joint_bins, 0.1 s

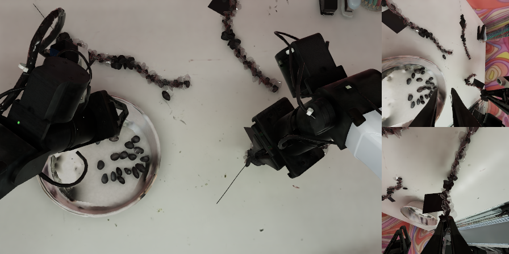R joints 22 81 62 -63 -16 77, 227 -169 120, 3 30 -95, -82 -53 -19, 10. L joints -38 81 51 -16 7 -51, 295 54 127, 47 -51 -72, 4 -80 59, 22. Camera 1 2 853, 34 -8 -94, -4 -100 7

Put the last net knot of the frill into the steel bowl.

139 131 125 134 131 136 0 128 128 128 128 128 128 63
